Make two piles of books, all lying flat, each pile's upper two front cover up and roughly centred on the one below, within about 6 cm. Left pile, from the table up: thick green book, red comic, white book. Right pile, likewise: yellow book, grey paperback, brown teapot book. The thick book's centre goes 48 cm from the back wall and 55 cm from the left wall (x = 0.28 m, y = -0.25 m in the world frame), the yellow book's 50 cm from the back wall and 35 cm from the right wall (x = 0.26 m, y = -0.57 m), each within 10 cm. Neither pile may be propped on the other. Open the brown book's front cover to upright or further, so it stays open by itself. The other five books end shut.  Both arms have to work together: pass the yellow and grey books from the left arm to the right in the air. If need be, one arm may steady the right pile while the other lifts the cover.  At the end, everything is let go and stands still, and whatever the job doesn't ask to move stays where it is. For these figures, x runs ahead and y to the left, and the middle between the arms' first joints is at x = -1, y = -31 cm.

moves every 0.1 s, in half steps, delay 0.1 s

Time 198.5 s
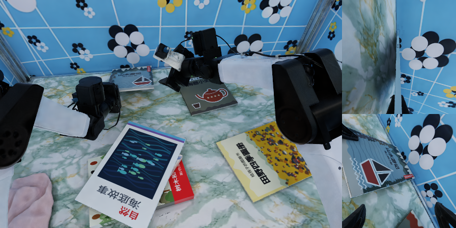C549 R490615401428545553533455583094 L443628392507531595499405532006

R528514414504480498500
R508506428502478500500
R506496428512476501500 L501472486506500501495
R513494425518474500500 L502444472512500501495
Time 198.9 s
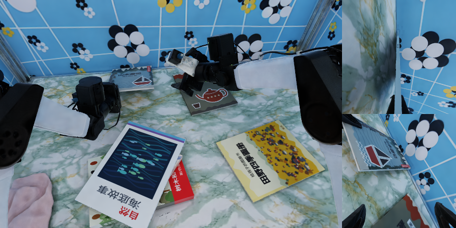C549 R499615395429544555531450581094 L443628392507531595499405531006

R518504405520472498500 L503418462516500501495
R499502426516474499500 L502422476516500501495
R496496427520472500500 L516408475520504500495
R499498422522470500500 L531394471526508498495
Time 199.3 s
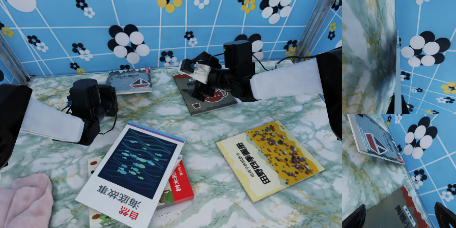C549 R507613388429539558527440575094 L442625385507532594500405532006

R510506407522470498500 L538378459530512497495
R512502407526470498500 L556376459533520495495
R510496411528470499500 L564376460535524493495
R506496410530468497500 L572382458537528491495
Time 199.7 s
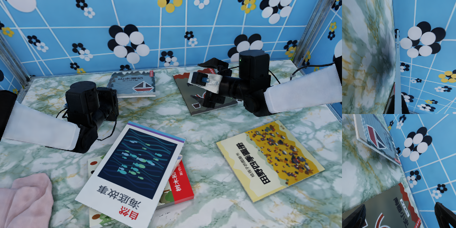C549 R514612379427533559522429567094 L447621377512532594504405532006

R499494416530468497500 L578388455535532491495
R493496421530468497500 L580390455535534489495
R487496425528468497500 L582388453535534489495
R478504436518470498500 L559392473535524489495
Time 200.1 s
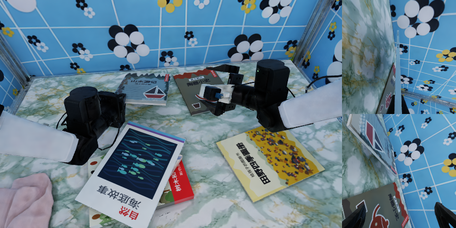C549 R519609372424524560516417554094 L458617368527530592507405529006

R473502439516472495500 L559394471533524489495
R471504441516472495500 L557396471533524487495
R473508439514472495500 L559400465531524487495
R475512442512474495500 L559400467531524487495
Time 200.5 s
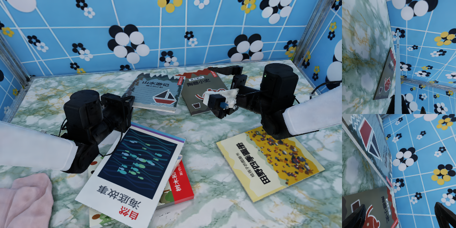C549 R519606368421517559512410542094 L466614362538527588509404526006

R474516450504476496500 L544404482531518489495
R475514444510474495500 L525410494529510489495
R475512442514474495500 L512414503529504489495
R475512438517474493500 L510418505527502488495
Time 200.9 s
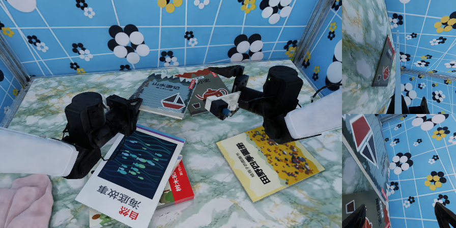C549 R520604366419512557508406532094 L471611358545526585510403524006

R475516446510476495500 L508418505527502488495
R475514448509476495500 L508418505527502488495
R477516448509476495500 L508418505527502488495
R477518446509476495500 L508416505527502488495
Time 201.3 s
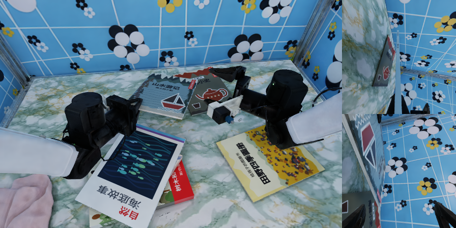C549 R519601362417507555505402520094 L471612358545526585510403524006

R477518446509476495500 L509416507529502489495
R477520448507476495500 L507422507527502488495
R476524452501478494500 L508434505523502490495
R476528458494480495500 L508440505521502492495
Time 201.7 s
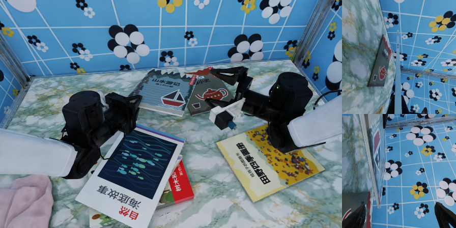C549 R520599360415503553503401511094 L472609358546522586509403521006

R477532462490482495500 L508442505521502492495
R477534464488482497500 L508442505521502492495
R477536464486482497500 L506442505521502492495
R477538464484484497500 L506442505519502492495
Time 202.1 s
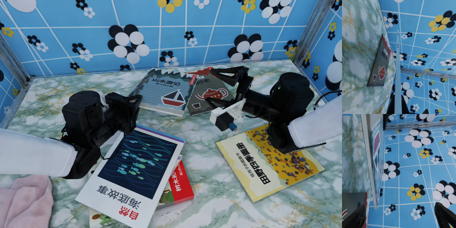C549 R519598360415501552503400507094 L472608358546522586509402520006

R477540466482484496500 L506442505519502492495
R477540466482484496500 L506442505519502492495
R477540466482484496500 L506442505519500492495
R477540466482484496500 L506442505519500492495
R477540466482484496500 L503442506519500492495
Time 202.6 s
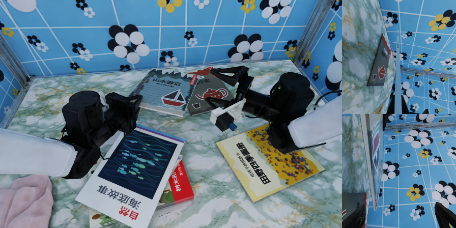C549 R519598359415501552503400507094 L472608358547522586509402520006

R481536470484486497500 L506442505519500492495
R486528479488490497500 L506442505519500492495
R487518487492492497500 L506444505519500492495
R489514491494494499500 L505444507519500492495
